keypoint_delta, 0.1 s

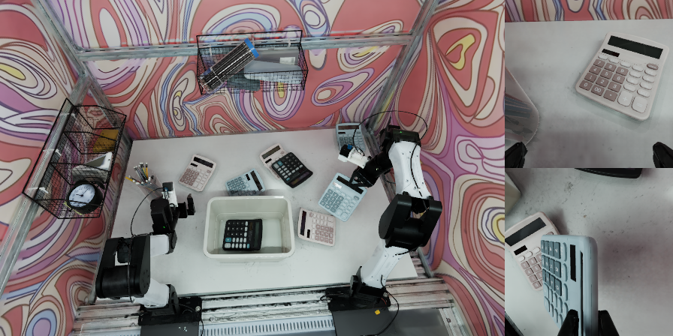R 327 813 486, -39 92 4, 61 22 76, 12. L -312 917 491, -5 44 90, 100 2 5, 95. Camera 997, -2 83 56, 100 2 0

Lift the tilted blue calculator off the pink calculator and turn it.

R496504492547517495526508482 L500500500
